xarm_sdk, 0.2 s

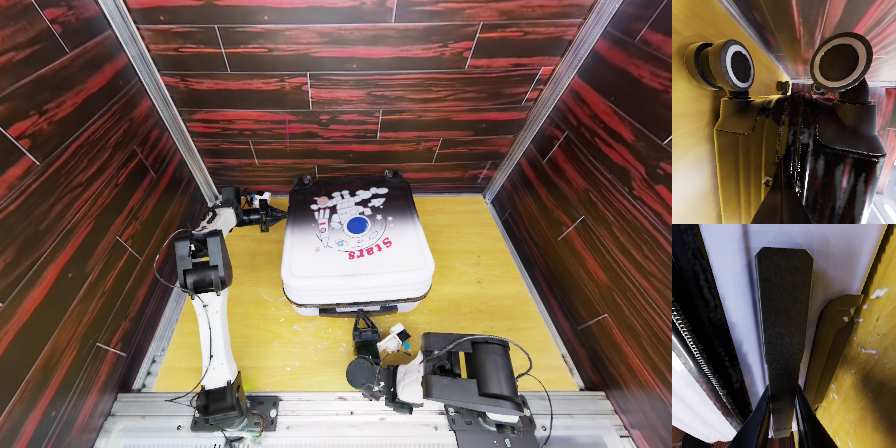R 215 -7 72, 99 10 -12, -11 -2 -99, 23. L 550 233 114, 28 -93 -22, 7 -21 97, 0. Camera -46 58 797, 63 0 -78, 0 -100 -1
right.set_servo_cartesian([215.2, -6.7, 71.5, -96.7, -0.4, -84.2])
right.set_gripper_position(212)
left.set_servo_cartesian([549.8, 233.0, 114.1, 103.0, 0.4, 16.7])
left.set_gripper_position(0)

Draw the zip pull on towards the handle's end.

right.set_servo_cartesian([215.3, -7.5, 70.4, -96.7, -1.1, -84.6])
right.set_gripper_position(0)
left.set_servo_cartesian([500.2, 224.6, 116.9, 102.8, 0.4, 13.7])
